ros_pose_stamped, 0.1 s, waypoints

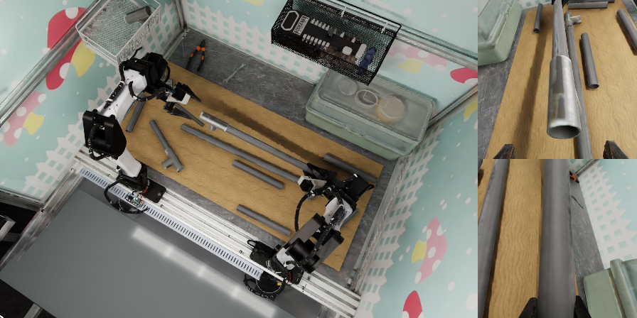R 338 -245 125, 40 87 -30, 69 -8 72, 27. L 301 210 233, 14 -87 -46, -97 -3 -23, 60. Camera -76 -184 1206, 28 16 -95, 49 -87 0
right_pose: {position: {x: 0.3379, y: -0.2446, z: 0.1255}, orientation: {x: -0.440, y: -0.674, z: -0.587, w: 0.087}}
right_gripper: {position: 0.0269}
left_pose: {position: {x: 0.3013, y: 0.2096, z: 0.2329}, orientation: {x: 0.573, y: -0.635, z: 0.434, w: 0.282}}
left_gripper: {position: 0.0605}

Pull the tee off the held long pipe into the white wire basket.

right_pose: {position: {x: 0.3356, y: -0.2441, z: 0.1249}, orientation: {x: -0.451, y: -0.669, z: -0.582, w: 0.102}}
right_gripper: {position: 0.0000}
left_pose: {position: {x: 0.2973, y: 0.2081, z: 0.2341}, orientation: {x: 0.574, y: -0.629, z: 0.434, w: 0.294}}
left_gripper: {position: 0.0607}
